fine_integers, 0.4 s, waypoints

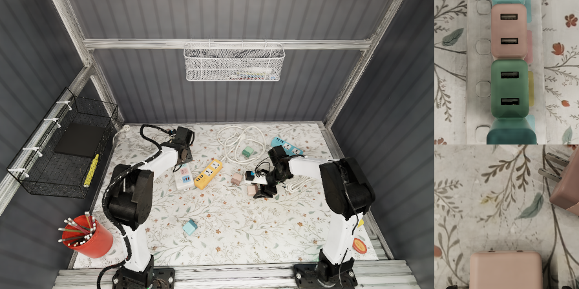R 330 -115 20, -1 57 -82, 100 1 0, 66. L 459 218 92, 53 15 -83, 28 -96 1, 26. Camera -114 66 874, 64 -2 -77, -3 -100 0
32966,-11549,2041,-18660,-18804,-5789,6601,45931,21810,9158,-29080,-4246,-8826,2572

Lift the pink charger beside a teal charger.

32937,-11558,2021,-18659,-18805,-5792,0,45658,21943,7102,-29014,-4204,-8126,41
